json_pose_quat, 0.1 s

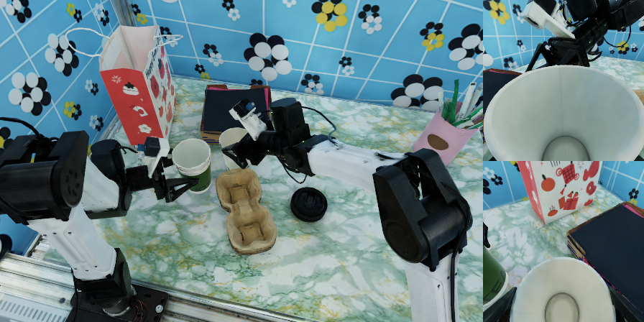R 405 143 115, 32 82 -48, 93 -38 -3, 88. L 295 233 115, 51 -86 -7, -86 -51 2, 79. Camera -107 7 728, 59 14 -80, 23 -97 -1
{"right": {"position": [0.405, 0.143, 0.115], "rotation": [0.295, -0.718, -0.474, -0.415], "gripper": 0.088}, "left": {"position": [0.295, 0.233, 0.115], "rotation": [0.343, 0.640, -0.358, 0.587], "gripper": 0.079}}

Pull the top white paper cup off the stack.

{"right": {"position": [0.413, 0.143, 0.113], "rotation": [0.297, -0.708, -0.469, -0.437], "gripper": 0.086}, "left": {"gripper": 0.077}}
